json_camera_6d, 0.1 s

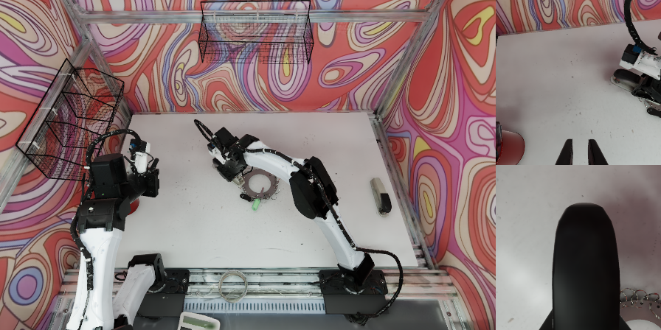R -70 30 1027, -24 33 91, 68 -61 40, 34. L -271 20 794, 16 -32 93, 98 13 -13, 12. Camera 937, -2 -56 -83
{"right": {"position": [-0.070, 0.030, 1.027], "rotation": [-0.691, -0.719, 0.078, 0.683, -0.613, 0.397], "gripper": 0.034}, "left": {"position": [-0.271, 0.020, 0.794], "rotation": [0.083, -0.936, -0.341, 0.983, 0.133, -0.126], "gripper": 0.012}}

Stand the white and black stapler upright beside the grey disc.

{"right": {"position": [-0.110, 0.028, 1.013], "rotation": [-0.708, -0.706, 0.012, 0.647, -0.641, 0.413], "gripper": 0.022}, "left": {"position": [-0.271, 0.020, 0.794], "rotation": [0.083, -0.936, -0.342, 0.983, 0.134, -0.126], "gripper": 0.011}}
